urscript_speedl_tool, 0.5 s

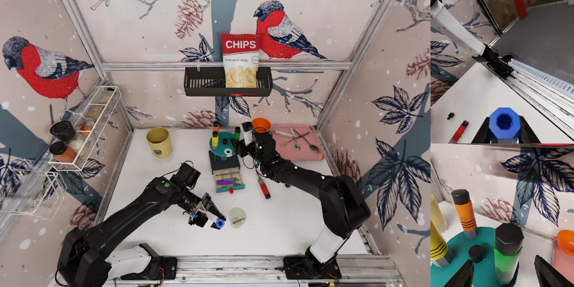R 105 659 598, -47 25 85, 87 -4 49, 65. L 13 662 228, 83 38 -41, -56 48 -68, 26. Camera 885, 0 76 65, 100 0 0

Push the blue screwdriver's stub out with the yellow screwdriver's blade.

speedl(in_tool([0.001, -0.047, -0.099, -0.07, -0.04, 0.03]), a=5) # right
rq_move(120) # right
speedl(in_tool([0.000, 0.000, 0.000, 0.00, 0.00, 0.00]), a=5) # left
rq_move(255) # left
